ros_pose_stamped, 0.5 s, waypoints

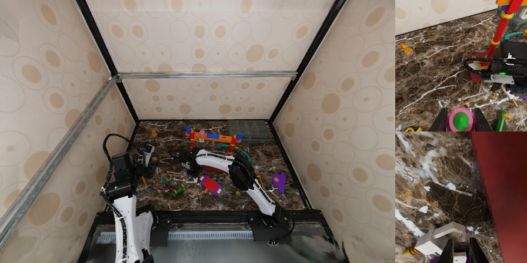R 256 67 35, 8 -8 -99, 85 -52 11, 16. L 222 276 263, 75 -34 -57, -42 -91 -1, 27. Camera -126 71 897, 65 -2 -76, -2 -100 0
right_pose: {position: {x: 0.2563, y: 0.0667, z: 0.0351}, orientation: {x: 0.872, y: 0.487, z: 0.017, w: 0.054}}
right_gripper: {position: 0.0160}
left_pose: {position: {x: 0.2224, y: 0.2764, z: 0.2625}, orientation: {x: 0.864, y: -0.193, z: 0.456, w: 0.097}}
left_gripper: {position: 0.0271}

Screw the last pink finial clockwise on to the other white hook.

right_pose: {position: {x: 0.2569, y: 0.0656, z: 0.0190}, orientation: {x: 0.874, y: 0.483, z: 0.015, w: 0.056}}
right_gripper: {position: 0.0155}
left_pose: {position: {x: 0.2221, y: 0.2763, z: 0.2623}, orientation: {x: 0.864, y: -0.192, z: 0.455, w: 0.097}}
left_gripper: {position: 0.0131}
